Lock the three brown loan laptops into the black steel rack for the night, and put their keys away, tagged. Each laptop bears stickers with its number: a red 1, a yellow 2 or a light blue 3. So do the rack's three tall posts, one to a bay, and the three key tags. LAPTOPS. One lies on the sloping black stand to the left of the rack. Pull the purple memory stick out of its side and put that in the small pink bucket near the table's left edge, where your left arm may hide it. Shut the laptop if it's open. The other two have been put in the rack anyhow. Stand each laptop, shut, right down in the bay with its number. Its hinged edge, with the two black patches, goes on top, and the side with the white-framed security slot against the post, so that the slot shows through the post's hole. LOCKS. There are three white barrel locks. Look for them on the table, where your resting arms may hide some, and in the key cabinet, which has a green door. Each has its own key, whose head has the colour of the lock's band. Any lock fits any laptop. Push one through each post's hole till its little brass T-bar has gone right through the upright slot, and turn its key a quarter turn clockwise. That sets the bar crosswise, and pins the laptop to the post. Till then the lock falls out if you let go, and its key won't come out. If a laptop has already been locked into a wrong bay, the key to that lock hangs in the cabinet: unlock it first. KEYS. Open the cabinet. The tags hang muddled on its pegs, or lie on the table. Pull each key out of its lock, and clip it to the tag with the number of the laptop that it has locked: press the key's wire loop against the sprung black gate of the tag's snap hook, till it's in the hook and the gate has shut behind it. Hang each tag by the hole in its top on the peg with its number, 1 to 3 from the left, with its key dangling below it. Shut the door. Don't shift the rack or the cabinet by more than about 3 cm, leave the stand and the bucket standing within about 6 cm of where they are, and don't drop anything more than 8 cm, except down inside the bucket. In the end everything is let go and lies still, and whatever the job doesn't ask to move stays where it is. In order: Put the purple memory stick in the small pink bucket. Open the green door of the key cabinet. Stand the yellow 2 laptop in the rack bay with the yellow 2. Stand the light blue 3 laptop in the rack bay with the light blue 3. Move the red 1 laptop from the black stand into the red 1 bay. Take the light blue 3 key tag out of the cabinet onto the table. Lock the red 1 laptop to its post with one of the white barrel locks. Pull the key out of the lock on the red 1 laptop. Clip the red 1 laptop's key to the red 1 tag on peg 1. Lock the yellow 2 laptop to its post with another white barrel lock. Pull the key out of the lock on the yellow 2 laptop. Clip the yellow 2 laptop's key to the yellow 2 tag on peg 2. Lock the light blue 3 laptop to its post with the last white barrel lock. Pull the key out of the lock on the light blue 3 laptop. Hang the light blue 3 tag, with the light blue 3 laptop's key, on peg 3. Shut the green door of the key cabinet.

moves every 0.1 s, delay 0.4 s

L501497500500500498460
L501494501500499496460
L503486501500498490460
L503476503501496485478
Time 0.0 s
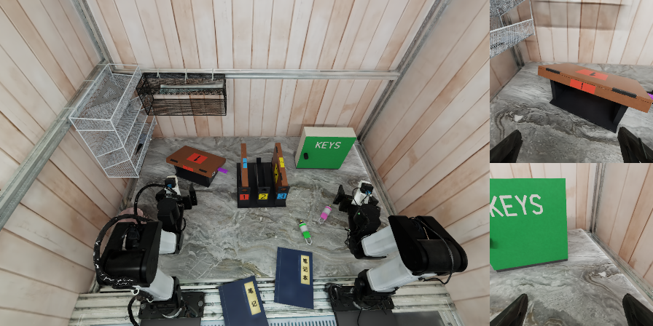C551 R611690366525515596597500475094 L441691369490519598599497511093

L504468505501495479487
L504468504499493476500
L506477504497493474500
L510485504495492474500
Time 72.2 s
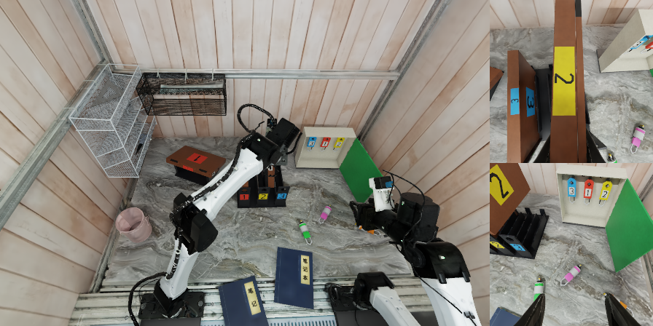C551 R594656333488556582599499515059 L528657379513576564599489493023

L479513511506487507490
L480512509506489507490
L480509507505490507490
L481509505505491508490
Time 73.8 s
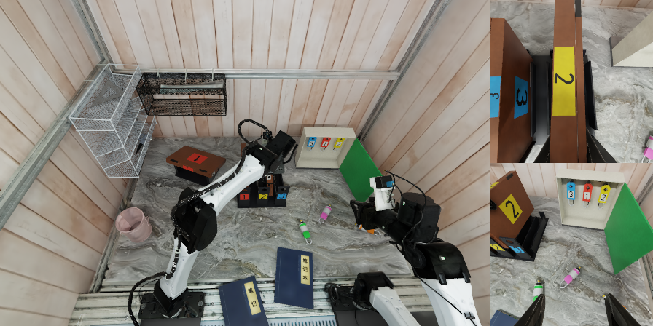C551 R594656333488556582599499515059 L528675381510580559599488500023

L481501498503493511490
L481501499503494511490
L482501499503494511490
L483501499503495510490
L483501500503496510490
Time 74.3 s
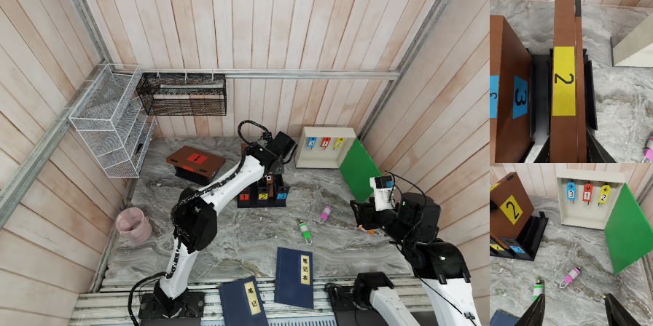C551 R594656333488556582599499515059 L527675381509580559599487501023

L484501500502497509490
L486500501501498507490
L489498501501499506490
L490498501501499505490
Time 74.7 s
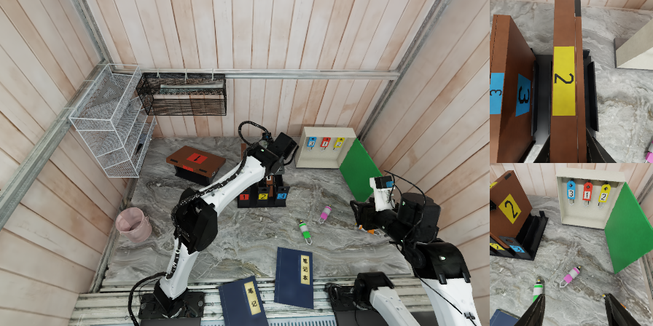C551 R594656333488556582599499515059 L526675380505579561599490504023

L490498501501499505490
L489500501501499507490
L489503501500500508490
L489508501500500508490
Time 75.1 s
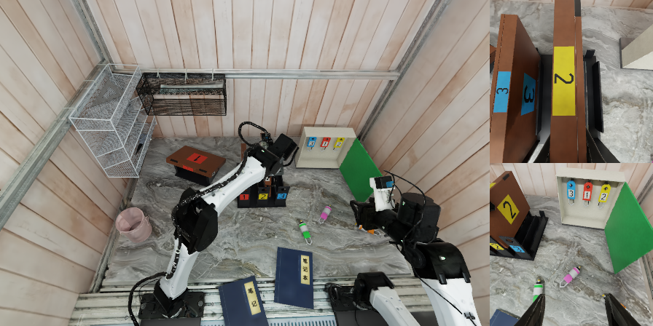C551 R594656333488556582599499515059 L525676380503579561600492505023

L489512501499500509490
L489517501499500508490
L490520501499500508490
L491524502500500507490
L493524502500501506490
L496525501501501504490
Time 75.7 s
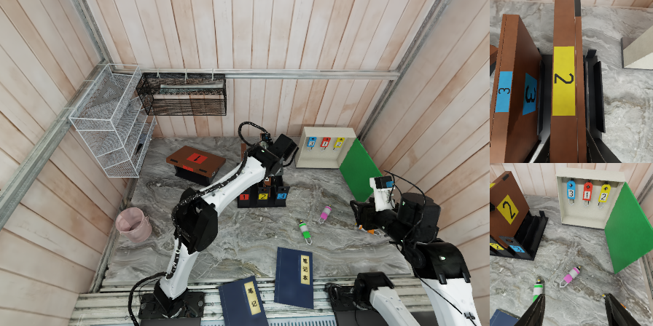C551 R594656333488556582599499515059 L525676380502579561600493505023

L497523501501501503490
L498516501
L500511500502500501490
L499509499503500501490
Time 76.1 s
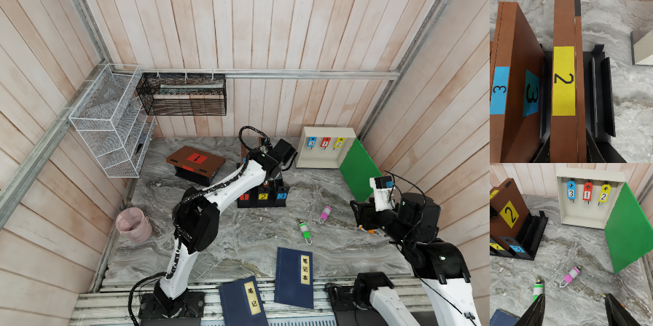C551 R594656333488556582599499515059 L523683380498580560600498506023

L499509499503500501490
L499508499504500501490
L499504500503500500490
L498505500503500500490
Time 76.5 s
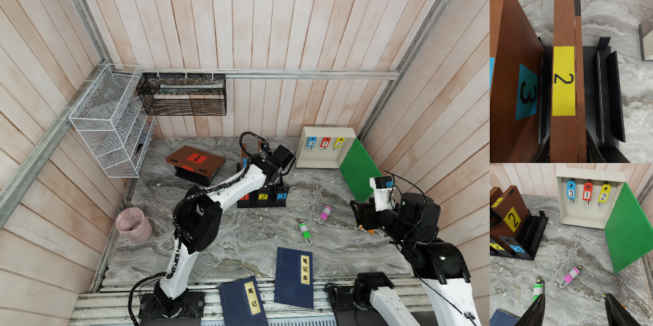C551 R594656333488556582599499515059 L523689380498580561600499505023

L498507500
L498507500
L499507500
L499508500
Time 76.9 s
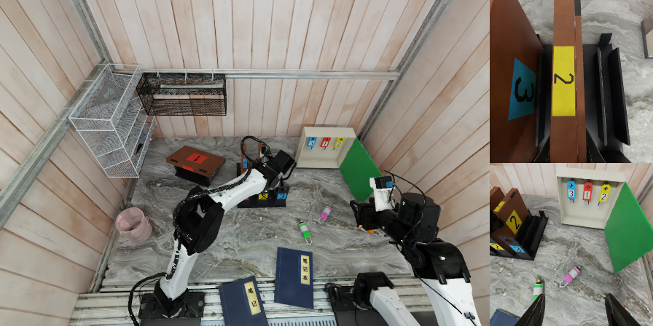C551 R594656333488556582599499515059 L523691379497578563600500505023

L499507500
L498507500
L499508500
L498508500
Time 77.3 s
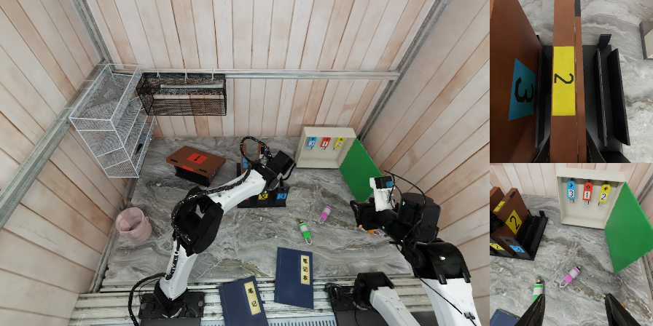C551 R594656333488556582599499515059 L523691379498577563600499505023

L499507500
L499507500
L498508500501499501521
L498508500501499501521
L498508500501500501518
L495507503
L494508504
L494508504
L495505501
L496501498
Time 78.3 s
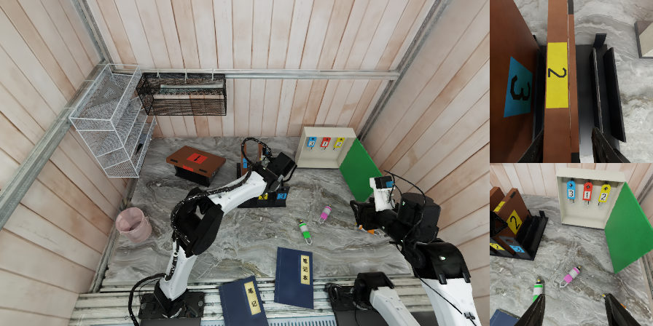C551 R594656333488556582599499515059 L524691378499576565600498503042

L496490493498499502510
L496480488498499502510
L494464486497499502506
L496445487498499499500
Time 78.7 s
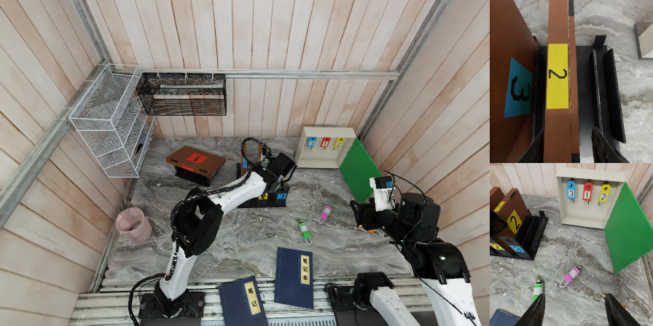C551 R594656333488556582599499515059 L524691378499576565600498503042

L491434495499499497500
L481437498498498496500
L468459499495499497500
L462480501494499499500
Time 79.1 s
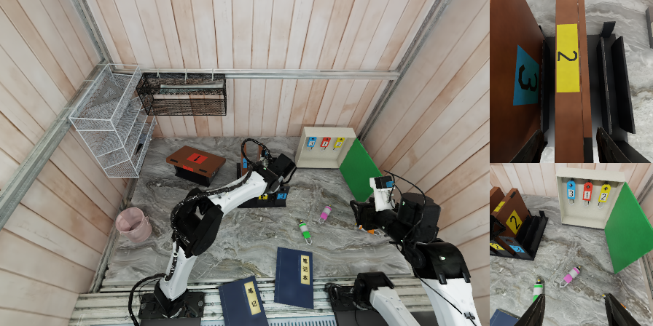C551 R594656333488556582599499515059 L522689375495580560600504503051

L464492503494500499500
L474499502495501500500
L484501501496502499500
L489500501497503498500
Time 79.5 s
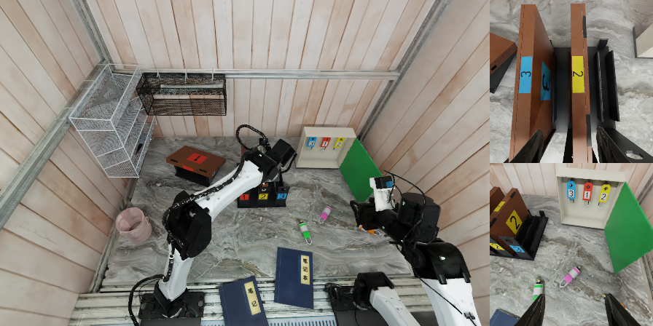C551 R594656333488556582599499515059 L516675375496581558600500506051

L491497502499502497500
L492493504501502497500
L496489505502501496500
L499489506503501496500
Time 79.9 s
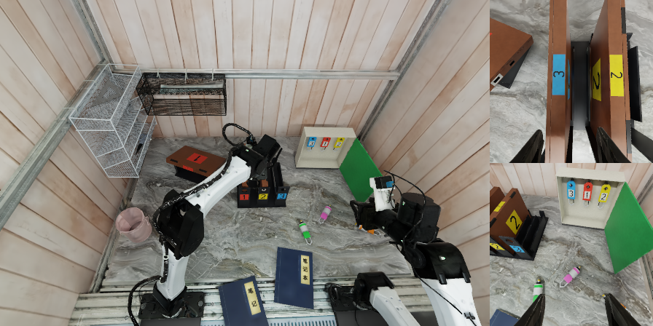C551 R594656333488556582599499515059 L508679374494585552600503506051

L499491507503501496500
L498493507503501496500
L499492507503501496500
L501488507504501496500
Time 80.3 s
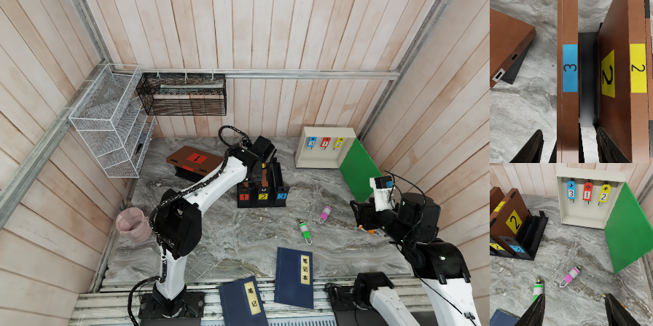C551 R594656333488556582599499515059 L505681374494587549600504506051

L503485507504501496500
L503485507504501496500
L502485507504501496500
L502485507504501496500
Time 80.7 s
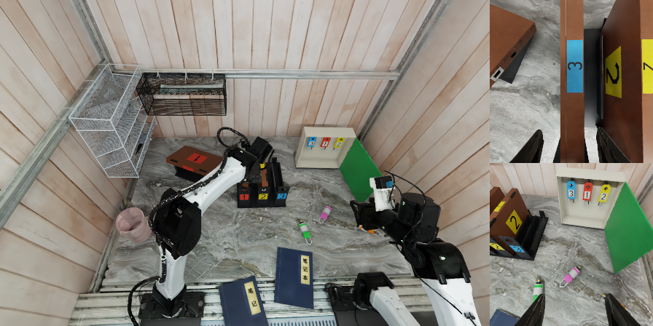C551 R594656333488556582599499515059 L504683374494588548600504506051

L502485506504500497500
L502488505504500497500
L503491504503500498500
L502494503
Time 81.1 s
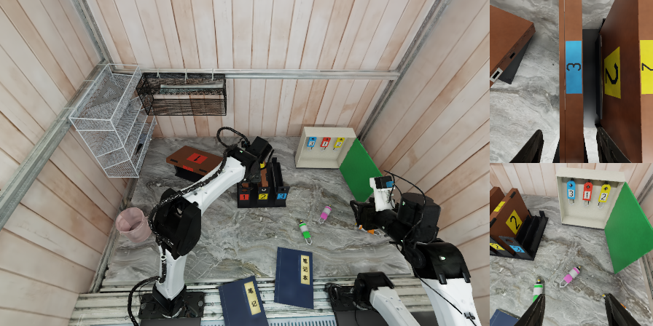C551 R594656333488556582599499515059 L504682374495587548600503505051

L502497502
hold
hold
hold
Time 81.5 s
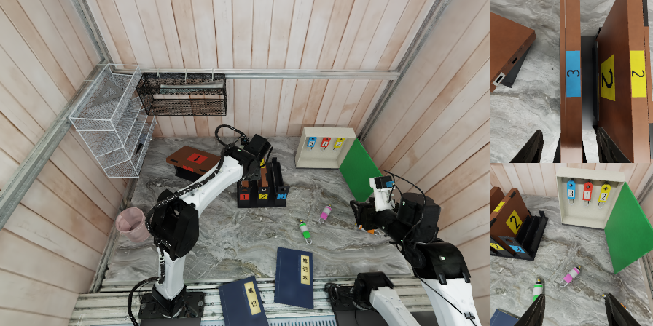C551 R594656333488556582599499515059 L504679375497586551600500505051

hold
L500504502
L500507504
L499516510
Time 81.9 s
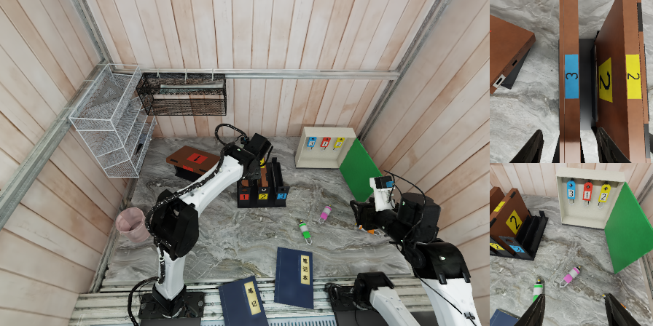C551 R594656333488556582599499515059 L505679376497586551600500505051

L498525516
L498533518499500502500
L498541517498500503500
L499543513497500503500
L499540510496500503500
L499532507497500503500
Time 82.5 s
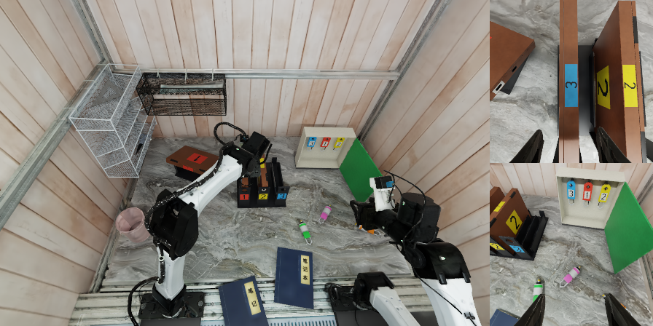C551 R594656333488556582599499515059 L504679380499584555600497506051

L498527504497501503500
L498524501496501503500
L497524499496501503500
L497524498495500503500
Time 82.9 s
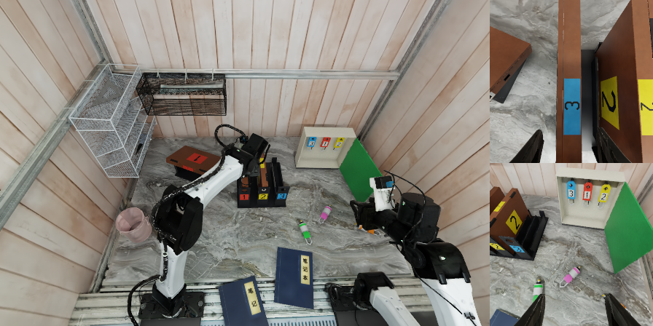C551 R594656333488556582599499515059 L504685384498584555600498506051

L497524497495500503500
L497524497495500503500
L497524497495500503500
L497522497495500503500
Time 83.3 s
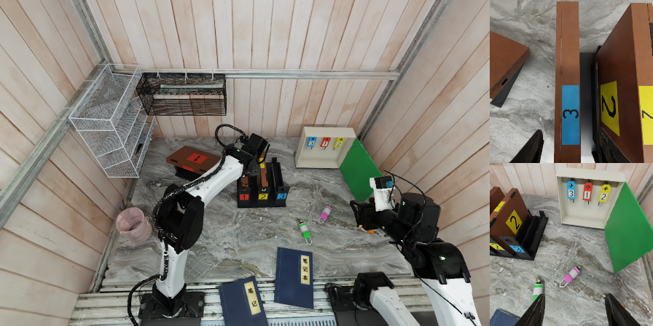C551 R594656333488556582599499515059 L505685385499583556600498506051

L498515497496500502500
L499506498499500501460
L499500499500500500460
L499498499500500500467
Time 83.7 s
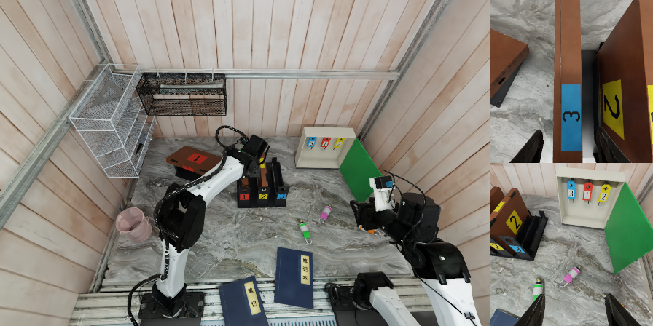C551 R594656333488556582599499515059 L504690385497585553600500506051

L499498499500500500479
L499498499500500500479
L499498499500500500478
L499495500
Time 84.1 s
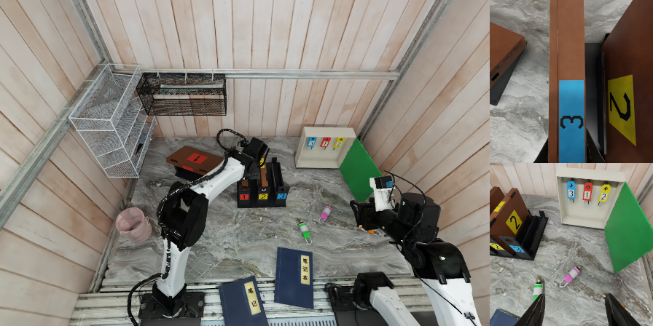C551 R594656333488556582599499515059 L504692384497585552600500506023

L500491500501500500490
L499483500
L499476500
L499464501
L499453503
L499447503
L498446504504499500490
L498453504504499500490
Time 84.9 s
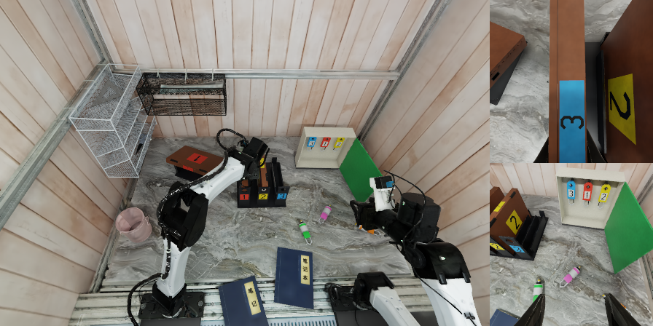C551 R594656333488556582599499515059 L504691384497586551600500505023

L498461505504499500490
L500470505505499499490
L501474505505500499490
L502475504506500498490
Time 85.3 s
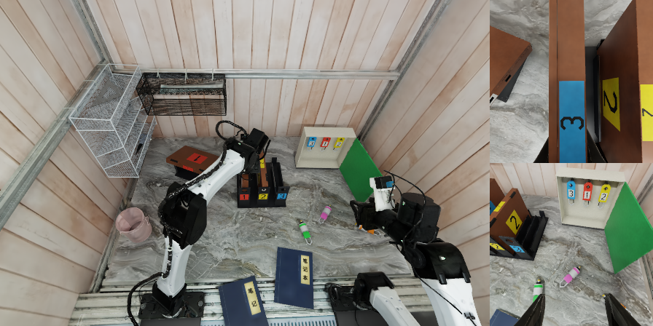C551 R594656333488556582599499515059 L504682385496587549600501505023

L502474505506500498490
L502474504506500498490
L502474504506500498490
L502476504506500498490
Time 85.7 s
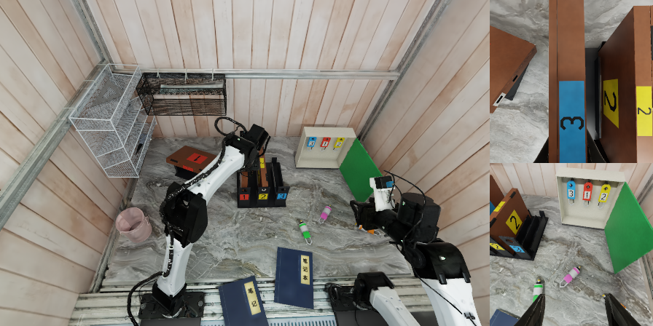C551 R594656333488556582599499515059 L503680385496588548600502506023

L502480505506500498490
L502484505505500498490
L502486505505499498490
L502486505505499498490
L501489505505499498490
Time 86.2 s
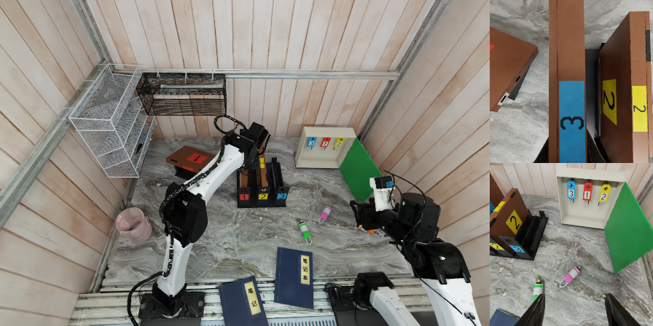C551 R594656333488556582599499515059 L503678385496588548600502505023

L500490505505499499490
L500491505504499499490
R498498500499499502500 L501485506506499499490
R495497499498499505500 L500479507507499499490
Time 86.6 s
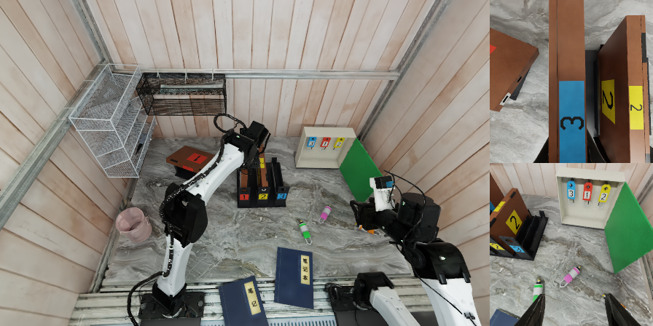C551 R594656333488556582599499515059 L503677385496587549600502505023

R491493498497498509500 L500465509510499499490
R487490497495498512500 L499453510513499499490
R487492497495498513500 L498455508512499500490
R483492496493497516500 L497454505511500501490
R480492495492497518500 L497456503510500501490
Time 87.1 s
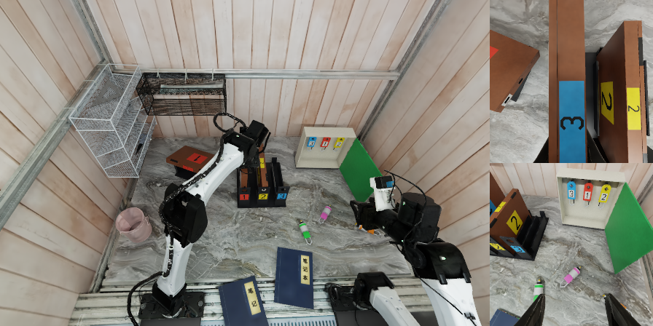C551 R593655333486556582599501516059 L503674386496586551600501506023

R480490495492497519500 L498460503509500501490
R477487494491496522500 L500463501508501496490
R474486492490495525500 L501465501506502491490
R471484491489495527500 L503471498503504486490
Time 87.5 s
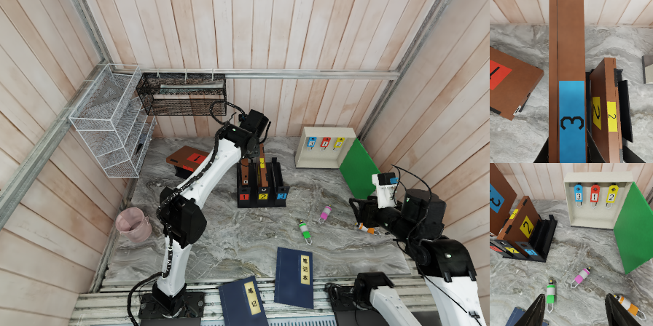C551 R590651333478557580598513517059 L503659389498578562600497507023

R470484491488495528500 L507472496502506480490
R469483490488494529500 L508472496501506474490
R469482490487494529500 L510472496501507471490
R469482490488494529500 L516474497501507468490
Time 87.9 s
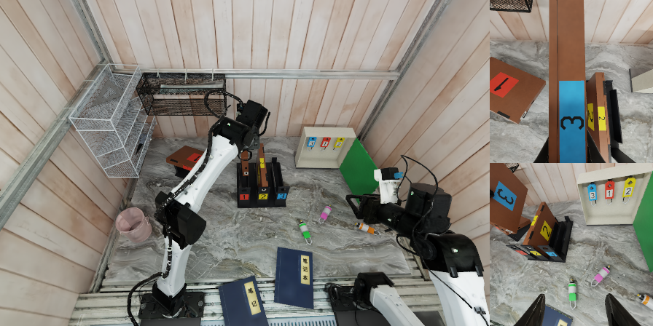C551 R584646332465556575593533519059 L503648389502574567600492505023

R470481490488494528500 L523477498501509467490
R469479490488494529500 L531481491502510466490
R469475492489493529500 L535482484502511465490
R470473493491494529500 L539482474503511465490
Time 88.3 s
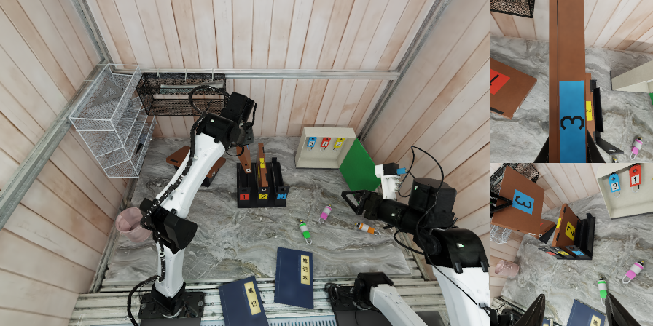C551 R577641330449551569581556518059 L500640385518572567596472504023

R472473495492494528500 L541478470505511464490
R476477496494495523500 L539476478507509468490
R480481496494495520500 L541475478508509469490
R482485496494496518500 L544475476508510468490
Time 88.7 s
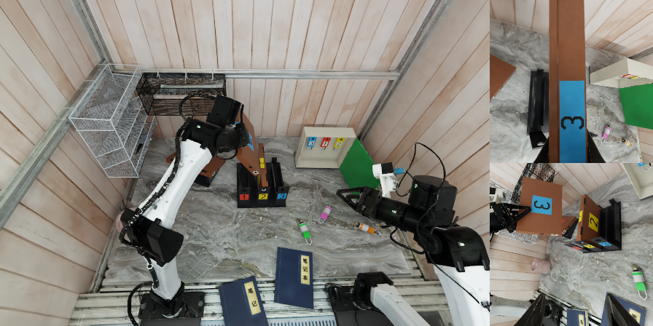C551 R570637327435544562563576513059 L503639377536569562587451504023

R485489497495496515500 L541478479508510470490
R487491497496496512500 L539478474507510470490
R489493498497497510500 L540475473507510469490
R491495498497497508500 L537473476508510470490
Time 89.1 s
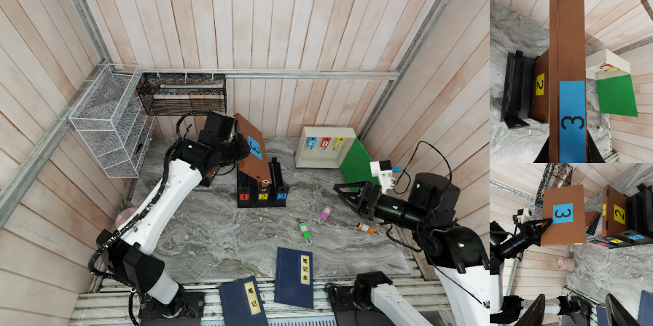C551 R564630326425533558546588510059 L507638367550559563575434503023

R493498499498497506500 L538471472508511469490
R495499500499498504500 L539470470509510467490
R496501499499497502500 L536470473509510469490
R496501499499497502500 L535470472508510467490
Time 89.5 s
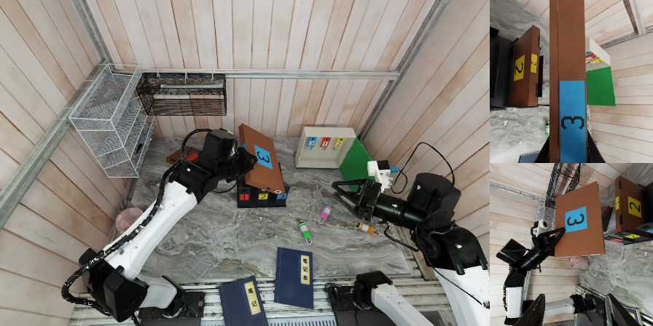C551 R561628325422527556537592508059 L513640355561550561562422503023

R496502499499497501500 L532467476508509466490
R497502500 L528467482509508469490
R498502500 L524467486509508468490
R498501500 L522467488510509466490
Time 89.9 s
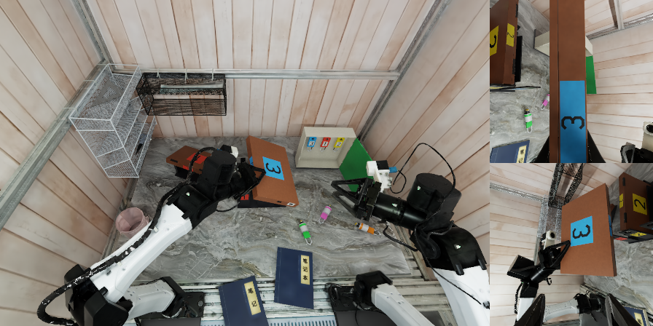C551 R561627325421526555535593507059 L519641344572538559546411501023

R499501501 L519469490511509463490
L517470489511510461490
L516466488512511460490
L515462487513511461490
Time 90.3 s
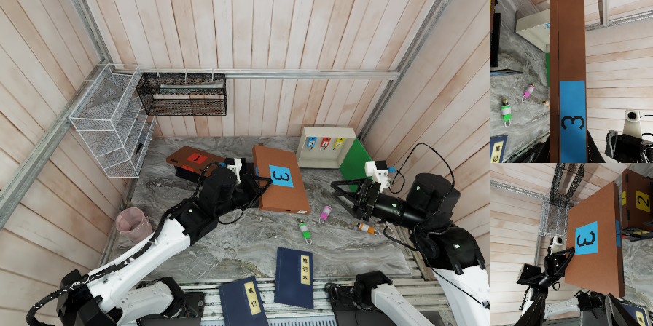C551 R560627325420525554534594508059 L523643340578525558529404502023

L514459487514512463490
L512462485514512465490
L509465483513511467490
L507466482513511471490
